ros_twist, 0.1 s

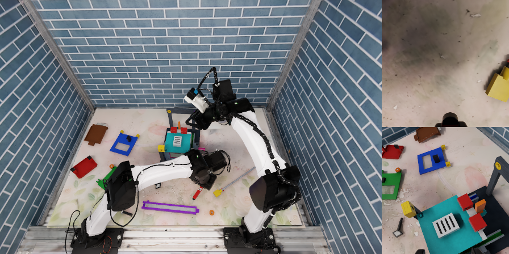R 373 -78 313, 30 74 -60, 87 -47 -14, 39. L 207 -135 74, 14 -14 -98, -56 -83 4, 14. Camera -120 -86 875, 63 1 -78, 0 -100 -2

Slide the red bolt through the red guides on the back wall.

right_twist: {linear: {x: -0.038, y: 0.026, z: 0.021}, angular: {x: -0.21, y: -0.39, z: 0.19}}
right_gripper: {position: 0.040}
left_twist: {linear: {x: -0.113, y: 0.104, z: 0.016}, angular: {x: 0.03, y: 0.20, z: 0.19}}
left_gripper: {position: 0.000}
